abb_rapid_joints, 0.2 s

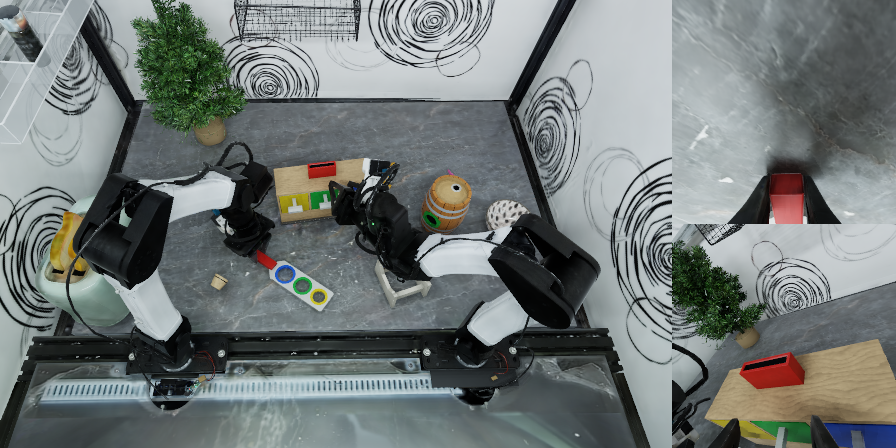R joints 47 84 28 42 19 35, 318 -39 166, 86 46 -22, 31 -81 -50, 49. L joints -28 99 56 -49 11 -80, 231 160 17, -13 -13 -98, 81 -59 -3, 22. Camera -199 -8 881, 51 -2 -86, -2 -100 1
T_ROB_R: MoveAbsJ [47.2,84.3,28.5,41.7,18.7,35.3], vmax, fine, tool0;
T_ROB_R: g_MoveTo 49.4;
T_ROB_L: MoveAbsJ [-27.8,99.4,56.0,-49.0,10.7,-80.3], vmax, fine, tool0;
T_ROB_L: g_MoveTo 22.4;

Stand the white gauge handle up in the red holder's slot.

T_ROB_R: MoveAbsJ [47.2,84.4,28.5,41.7,18.7,35.4], vmax, fine, tool0;
T_ROB_R: g_MoveTo 50.0;
T_ROB_L: MoveAbsJ [-29.2,93.5,63.5,-56.5,7.4,-78.9], vmax, fine, tool0;
T_ROB_L: g_MoveTo 0.0;
